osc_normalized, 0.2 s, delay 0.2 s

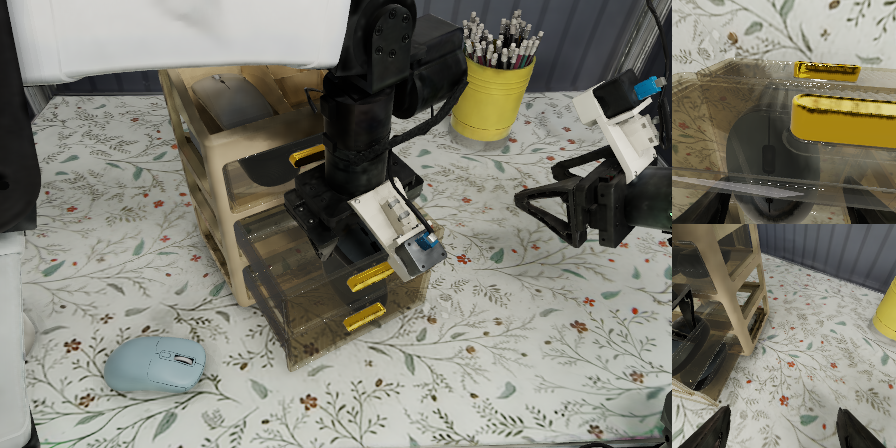R 251 -216 170, 68 60 -42, 65 -76 -4, 72. L 230 -6 125, 11 -2 -99, -53 84 -8, 76. Camera -133 30 497, 71 -3 -70, -4 -100 1

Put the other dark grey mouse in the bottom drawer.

[0.000, 0.000, 0.000, 0.000, 0.000, 0.000, -0.65, -0.019, 0.027, -0.021, 0.078, 0.053, 0.000, -0.73]
